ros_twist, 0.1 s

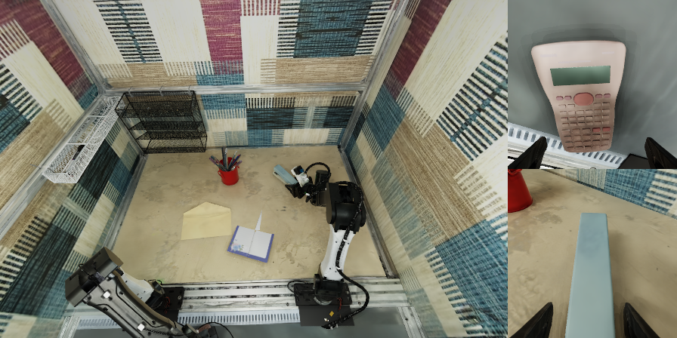R 478 -254 33, 69 57 -45, 65 -76 1, 64. L -154 111 67, -6 2 -100, -42 90 4, 92. Camera -132 -74 906, 63 1 -78, -2 -100 -2

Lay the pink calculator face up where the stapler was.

right_twist: {linear: {x: -0.031, y: -0.009, z: 0.077}, angular: {x: 0.00, y: 0.09, z: 0.06}}
right_gripper: {position: 0.065}
left_twist: {linear: {x: 0.004, y: 0.007, z: -0.007}, angular: {x: 0.04, y: -0.03, z: 0.00}}
left_gripper: {position: 0.093}
